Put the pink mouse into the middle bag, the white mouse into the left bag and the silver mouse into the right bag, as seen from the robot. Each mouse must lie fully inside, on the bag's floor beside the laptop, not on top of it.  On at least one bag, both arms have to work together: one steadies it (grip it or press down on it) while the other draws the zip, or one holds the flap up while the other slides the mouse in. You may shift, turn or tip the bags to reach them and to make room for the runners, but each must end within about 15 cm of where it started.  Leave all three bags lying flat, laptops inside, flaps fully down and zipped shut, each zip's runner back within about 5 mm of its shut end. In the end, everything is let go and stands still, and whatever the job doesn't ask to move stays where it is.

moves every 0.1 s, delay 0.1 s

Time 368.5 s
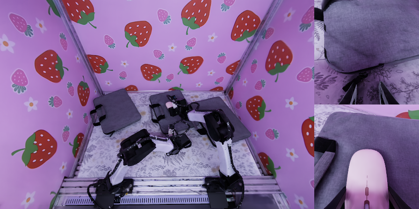C550 R524711418466564569590500544058 L518719360498569573600501502033

R504511495496500497500 L497507497497500501500
R504510495496500497500 L496507497497500501500
R504510495496500497500 L496507497497500502500
R504510495496500498500 L496507497497500502500
R504510495496500498500 L497507497497500501500
R503509496497500498500 L497506497
R503508496497500498500 L497506497
R503508496497500498500 L498506497
R503508496497500498500 L498506497
R502508496497500498500 L498506497
R502508496497500498500 L498506497
R502508496497500498500 L498506497
R502508496497500498500 L497506497
R502508496497500499500 L497506497
R502508496497500499500 L498506497
R502511496497500499500 L497503497
R502514496497500498500 L496500498
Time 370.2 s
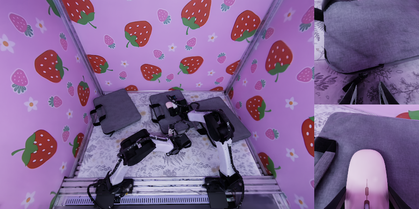C550 R524711418465563569590500545058 L518719361498569573600500503033

R503514496497500498500 L496497498
R502513496497500498500 L495495498
R502514496497500499500 L495495501
R502513496497500499500 L495495503
R502513496497500498500 L496495505498500501495
R503514496497500498500 L497495506498500501495
R503514496497500498500 L499495504499501501488
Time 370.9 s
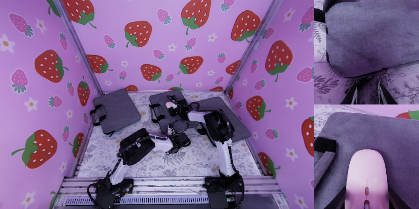C550 R524711418465563569590500545058 L517719362497570572600501503029

R502513496497500499500 L500495502499501501488
R502513496497500499500 L502495500499501501492
R502513496497500499500 L502495499
R502513496497500498500 L503494499
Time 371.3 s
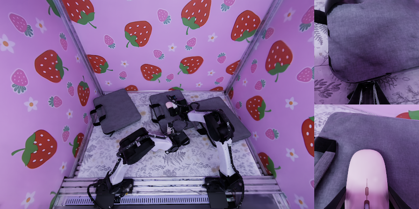C550 R524711418465563569589500545058 L516719363497570571600501504017

R502514496497500498500 L503495499
R503513496497500498500 L503495499
R502513496497500499500 L498495498
R502514496497500499500 L494495497
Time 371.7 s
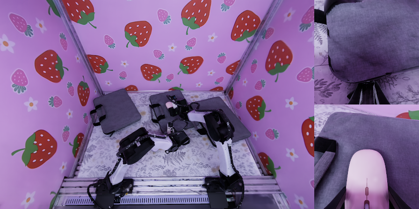C550 R524711418465563569589500545058 L516719363496571570600502503017

R502513496497500498500 L490495497
R502513496497500498500 L486495496
R503513496497500498500 L484495498501502500500
R502513496497500499500 L482495500501503500500
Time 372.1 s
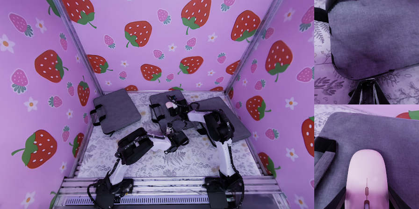C550 R524711418465563569589500545058 L514719362498572570600501501017

R502513496497500499500 L482495502502508500500
R502514496497500499500 L483495504502512500500
R502513496497500498500 L485495506502516501500
R503513496497500498500 L488495507502517501500
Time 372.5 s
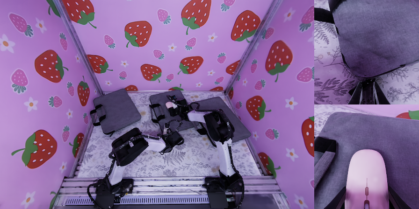C550 R524711418465563569589500545058 L510719361506572569600500491017

R503514496497500498500 L491495507503518501500
R502513496497500498500 L492495507503519500500
R502513496497500499500 L492494508503519500500
R502513496497500499500 L491495508503518500500
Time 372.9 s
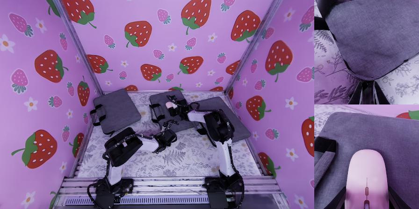C550 R524711418465563569589500545058 L508719362520573565596499471017

R502513496497500499500 L492495508504518501500
R503514496497500498500 L492495507504518501500
R503513496497500498500 L491496507503518501500
R502513496497500498500 L491496508503518501500
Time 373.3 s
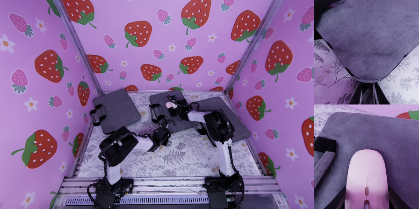C550 R524711418465563569589500545058 L507719364533573560588498453017

R502513496497500499500 L491496508503518501500
R502513496497500499500 L491496508504518501500
R502513496497500499500 L491496508504518501500
R502513496497500498500 L491496508504518501500
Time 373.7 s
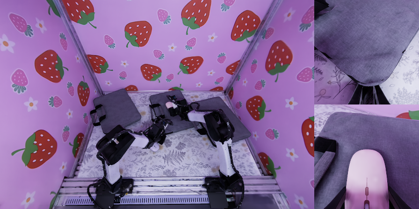C550 R524711418465563569589500545058 L505719365545573551577497436017

R502513496497500498500 L492496508504518501500
R502513496497500498500 L492496509504517501500
R502513496497500499500 L494496510505518502500
R502514496497500499500 L496496512505518502500
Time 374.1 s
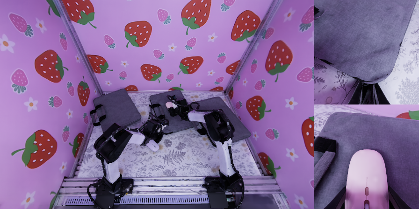C550 R524711418465563569589500545058 L503719366555573541563495423017

R502514496497500498500 L497496513505517501500
R502514496497500498500 L497495514505516501500
R503514496497500498500 L497495515505512501500
R502513496497500499500 L497495516505508501500
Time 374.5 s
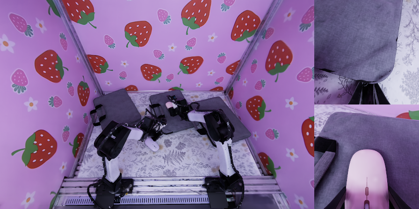C550 R524711418465563569589500545058 L502718368562572530549494413017

R502513496497500499500 L497495516505504501500
R502513496497500498500 L496495518506502501500
R503513496497500498500 L495495520506501502500
R502513496497500498500 L495495523506500502500
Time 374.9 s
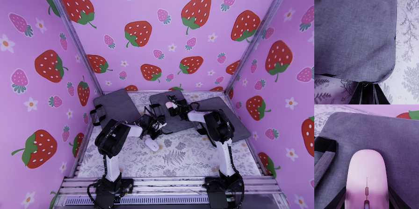C550 R524711418465563569589500545058 L502718369565572525542493410017

R502513496497500499500 L496495521507499502500
R502513496497500499500 L496495519507497502500
R502513496497500498500 L497495517507496502500
R502513496497500498500 L497495517507496501500
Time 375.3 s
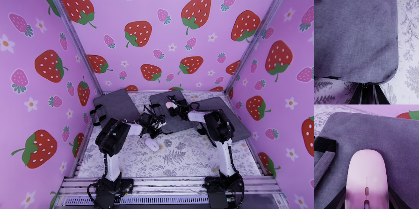C550 R524711418465563569589500545058 L502718370565572523540493409017

R502513496497501498500 L497495517507496501500
R502513496497500499500 L497495517507496502500
R502513496497500499500 L497495516507496501500
R502513496497500499500 L497495515506496501500
R502513496497501498500 L498495514506497501500
R502513496497501498500 L499495512505497500500
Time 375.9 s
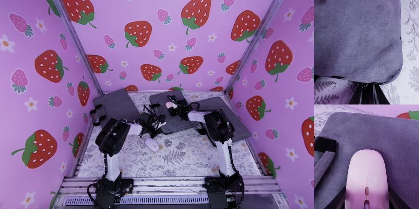C550 R524711418465563569589500545058 L501719372563573526542496409017

R502513496497500498500 L501495508503499500500
R502513496497500498500 L503495503
R502513496497501498500 L504495499
R502513496497501499500 L504496497500502498500
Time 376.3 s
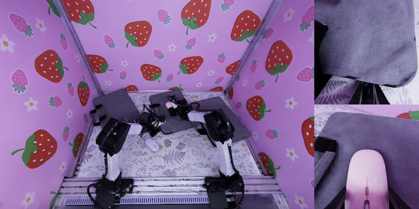C550 R524711418465563569589500545058 L500719375561573531545501411017

R502513496497500498500 L504496496499502497500
R502514496497500498500 L504496496499502497500
R502513496497500499500 L504496497499502498500
R502513496497500499500 L504496497500502498500
R502513496497501498500 L504496497
R502513496497501498500 L504497497
R502514496497500498500 L504497497
R502513496497501498500 L501498500
R502513496497501499500 L498498505
R502514496497501498500 L497498509500500498500
R502513496497500498500 L496499512
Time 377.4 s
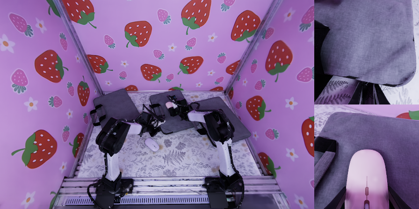C550 R524711418465563569589500545058 L500718375563572530544498410017

R502513496497500499500 L495501515501500500505
R502513496497501498500 L495502517501500501505
R502513496497501498500 L494503519501499502505
R502513496497500498500 L494503520
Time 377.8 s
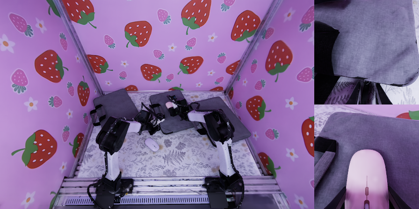C550 R524711418465563569589500545058 L499717378564571528543497410022

R502514496497500499500 L494503520502499502500
R502513496497500499500 L494503521502499502500
R502513496497501499500 L494503521503499502500
R502514496497501498500 L493502521503499502500
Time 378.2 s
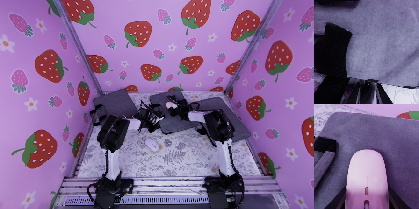C550 R524711418465563569589500545058 L498717382564572527543496410023

R502513496497501498500 L493502521503499502500
R502513496497501498500 L493502521503498502500
R502513496497501499500 L493503522503498502500
R502513496497501499500 L493503522503498502500
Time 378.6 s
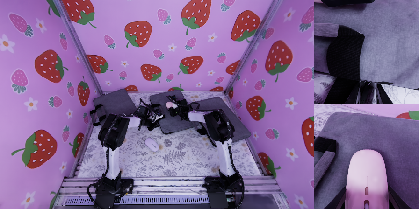C550 R524711418465563569589500545058 L497717386564572527543496410023

R502513496497501498500 L492503523503498502500
R502513496497501498500 L492503523503498502500
R502513496497501498500 L492503523503498502500
R502513496497501499500 L492503524503498502500
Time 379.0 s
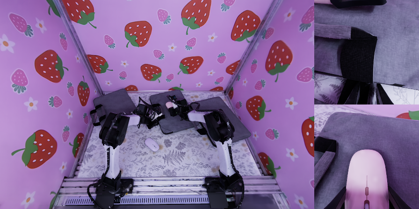C550 R524711418465563569589500545058 L495717390565571527543495410023

R502513496497501499500 L492503524503498503500
R502513496497501498500 L491503525503498504500
R502513496497501498500 L491503525503498504500
R502513496497501499500 L491503525503498505500
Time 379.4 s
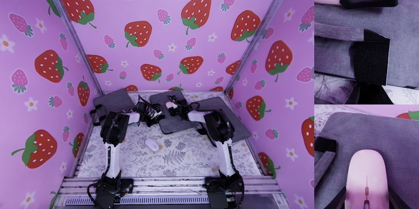C550 R524711418465563569589500545058 L494717393564572525542494410023

R502513496497500499500 L491503525503498505500
R502513495497500499500 L490503526504498505500
R501514495497500498500 L490503526504497505500
R501513495496500498500 L489503527504497506500
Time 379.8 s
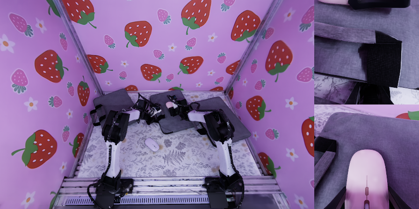C550 R524711419465563569589500545058 L494717397563574524542493409023

R501514495496500498500 L489503527503497506500
R501514494496500498500 L488503528503496507500
R500513494496500498500 L487503528503496508500
R500513494496500498500 L486504529504496508500
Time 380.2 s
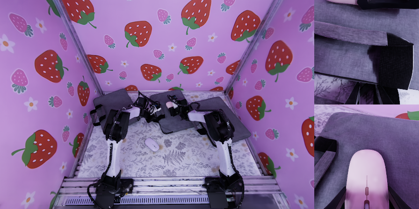C550 R525711419465563569589500545058 L493717400562576521542492409023

R500514494496500498500 L485504530504496509500
R500514493496500498500 L484504530504496509500
R499513493496500498500 L484504530505495509500
R499513493496500498500 L483504530505495509500
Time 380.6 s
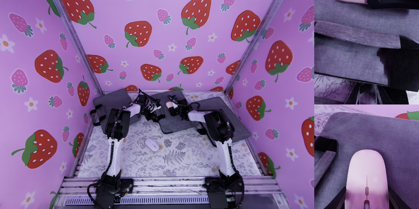C550 R525711419465563569589500545058 L492717404559578519542491410023

R499514493496500498500 L482504531505495509500
R500513493496500498500 L482504532505494509500
R500514493496500498500 L481504533506494508500
R499513493496500498500 L481504533506494508500
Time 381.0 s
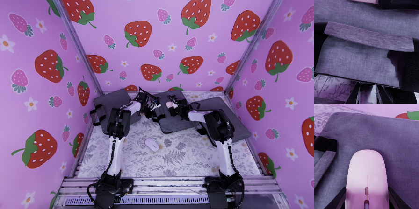C550 R525711419465563569589500545058 L491717407557580518543490410024

R499514493496500498500 L480504532506494508500
R499514493496500498500 L480504531506494508500
R500514493496500498500 L481504529506495508500
R499514493496500498500 L481504528506495508500
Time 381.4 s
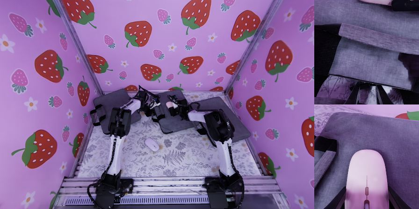C550 R525711419465563569589500545058 L489717411555582518544490411024

R500514493496500498500 L481504528506495508500
R499514493496500498500 L481504528506495508500
R500514493496500498500 L482505525506495508500
R500514493496500498500 L483505522506495507500
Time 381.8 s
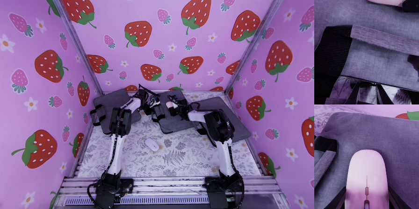C550 R525711419465563569589500545058 L488717414553583518545491411024

R499513493496500498500 L484505519506496506500
R499514493496500498500 L485505518506496506500
R499514493496500498500 L485505518506496506500
R499513493496500498500 L485505518506496506500
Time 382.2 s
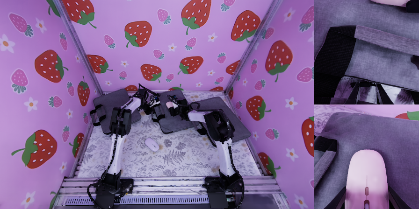C550 R525711419465563569589500545058 L488717415552583519545491411024

R500513493496500498500 L486505516505496505500
R500514493496500498500 L487505514505497505500
R499513493496500498500 L489505510503497504500
R500514493496500498500 L491505505502498504500
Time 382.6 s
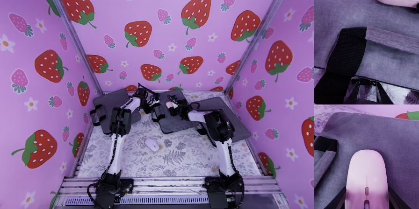C550 R525711419465563569589500545058 L486717418550583524547497412024

R499513493496500498500 L494505501500498503500
R500513493496500498500 L496505497
R500513493496500498500 L497506494497500501500
R500513493496500498500 L498506492496500500500
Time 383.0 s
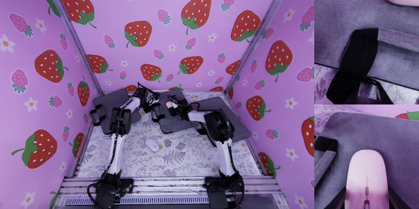C550 R525711419465563569589500545058 L485716421548583528548501413024

R499513493496500498500 L499506492496500500500
R499514493496500498500 L500506491496500500500
R499513493496500498500 L502505491496501500500
R499513493496500498500 L502505491496501500500
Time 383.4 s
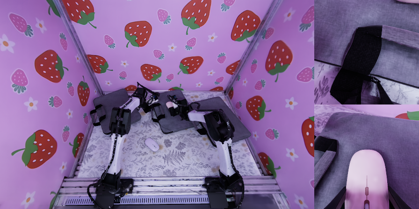C550 R525711419465563569589500545058 L484717421546584528550501413024

R499514493496500498500 L504503492496501499500
R499514493496500498500 L506502493497502498500
R499513493496500498500 L508501493498502498500
R499513493496500498500 L511500493498503497500
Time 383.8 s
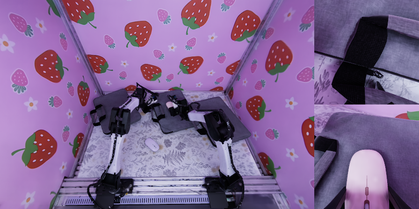C550 R525711419465563569589500545058 L481718421544585527551501414024

R499514493496500498500 L510499494498503497500
R500513493496500498500 L509497497499502497500
R500513493496500498500 L508497498500502497500
R499514493496500498500 L507496500
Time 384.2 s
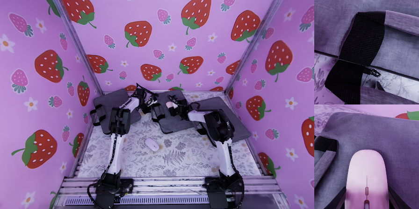C550 R525711419465563569589500545058 L482719419545585525550499414024

R500514493496500498500 L506497500
R500513493496500498500 L504497501
R499513493496500498500 L503498501
R499513493496500498500 L501498502
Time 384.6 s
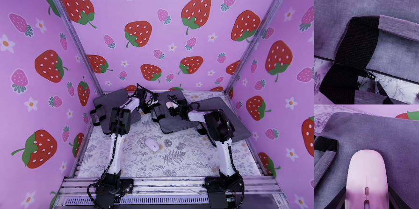C550 R525711419465563569589500545058 L483718419547585524549498413024

R499513493496500498500 L500498502
R500513493496500498500 L500498502
R499514493496500498500 L500498502
R500513493496500498500 L500498502
R499513493496500498500 L499498502
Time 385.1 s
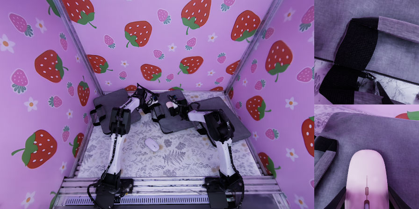C550 R525711419465563569589500545058 L484718419547585525549498413024

R499514493496500498500 L499499501
R500513493496500498500 L499499501
R500514493496500498500
R499514493496500498500
R499514493496500498500
R499513493496500498500
R500513493496500498500
R499513493496500498500
R499513493496500498500 L499495497
R499514493496500498500 L499490494
R500513493496500498500 L496480491500500501510
R499513493496500498500 L493468491500500501510
R500514493496500498500 L493468492501500501505
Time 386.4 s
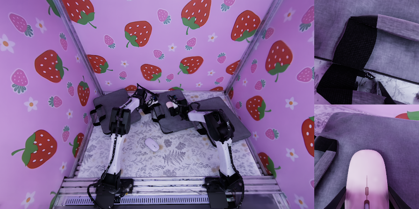C550 R525711419465563569589500545058 L483718418547585524549497413033

R500514493496500498500 L494472495
R500514493496500498500 L496479497
R500514493496500498500 L496486497
R499514493496500498500 L496488496
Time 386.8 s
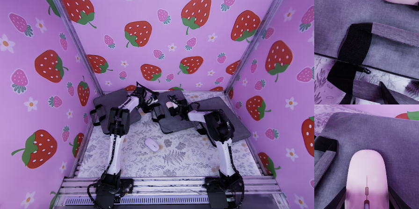C550 R525711419465563569589500545058 L483714417547585524549498413033

R500514493496500498500 L496488497
R499514493496500498500 L497488497
R499513493496500498500 L498491499
R500513493496500498500 L498496499
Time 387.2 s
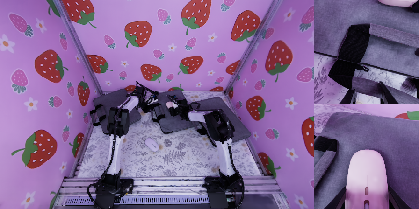C550 R525711419465563569589500545058 L483710416547584525548499412033

R500513493496500498500 L498501500
R499513493496500498500 L498504499
R500514493496500498500 L498503500
R500514493496500498500 L499503501
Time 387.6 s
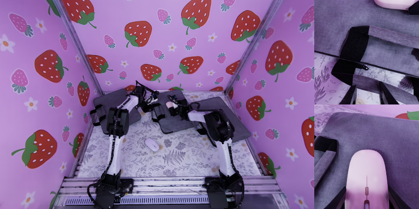C550 R525711419465563569589500545058 L483710416547585525548499412033

R500514493496500498500 L499502501
R500513493496500498500 L499502501
R499514493496500498500 L500502501
R499513493496500498500
R500513493496500498500
R499513493496500498500
R499502493496500498500 L508480501500502498500
R500490493496500498500 L516458502501504496500
R500478493496500498500 L518458503503496495500
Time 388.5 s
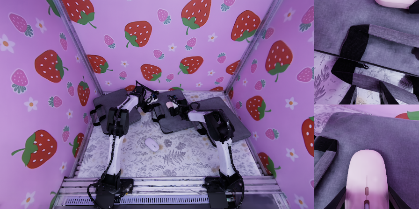C550 R525711419465564569589500545058 L483706417547585525549499413033

R500467493497500499500 L516472500503488495500
R499456495 L515492492499481495500
R497445499 L515493497501477496500
R495436502505500502500 L515487506505474496500
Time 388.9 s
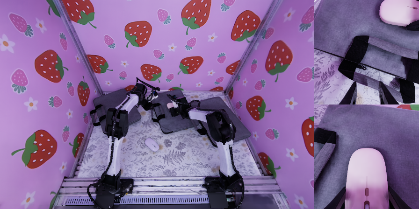C550 R527711415469573561590500545058 L485703414545584530559497420033

R494428504508500504500 L513482510508472495500
R492429509512500506500 L509481512508478496500
R489431515515500507500 L506482512507485496500
R486432521518500508500 L504484512506491497500
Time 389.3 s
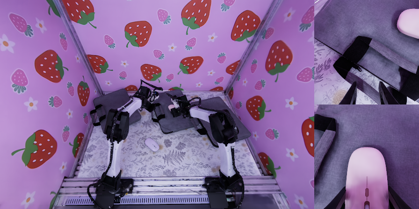C550 R529710410472579554590501545058 L488702415538583541574499433033

R485432523519500509500 L503487508505495498500
R485433524519500509500 L504488506504497498500
R485433524520500509500 L504489504504499498500
R485434524520500509500 L505490503504499499500
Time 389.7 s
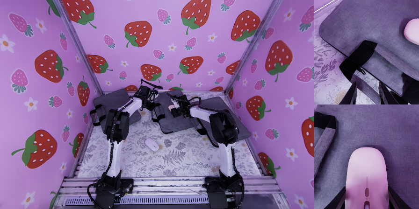C550 R529708410473579554590501544058 L488701417537581545577499437033

R493438510519501509500 L506491501504492498500
R502450495516502508500 L508494500503485498500
R511470479512503506500 L509498500503479498500
R516491469507504504500 L508499502503475498500
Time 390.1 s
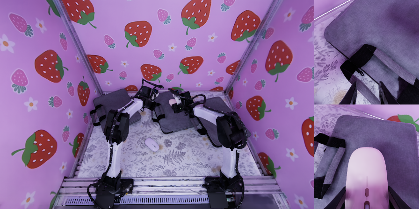C550 R531692408469570564590500543058 L490698416533579551583500445033

R510501481504503503500 L503500504502480498500
R509500482505503503500 L502500504503479499506
R510495480506503503500 L503501503503477499506
R508495482506503503500 L502501502503481500500
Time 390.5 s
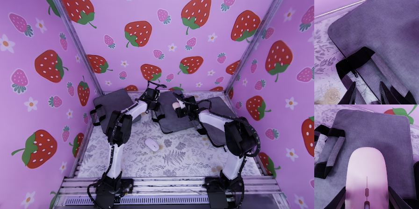C550 R536694398472572564591499541058 L493698416524578558593500462038

R509492481506503504500 L507503499503480500505
R509493479507503504500 L507505499503477500505
R507498482505503503500 L502506501502481501500
R509497479505503503500 L504508500502479501505
